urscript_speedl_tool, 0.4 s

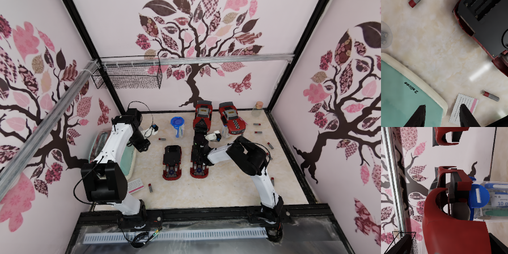R 51 687 604, 16 -2 99, 1 100 1, 80. L -268 679 452, 0 98 18, 72 12 -68, 40. Camera 860, -2 76 65, 100 3 0

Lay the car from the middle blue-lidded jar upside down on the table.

speedl(in_tool([0.001, 0.000, 0.002, 0.00, 0.01, -0.01]), a=5) # right
rq_move(144) # right
speedl(in_tool([0.000, 0.000, 0.000, 0.00, 0.00, 0.00]), a=5) # left
rq_move(147) # left
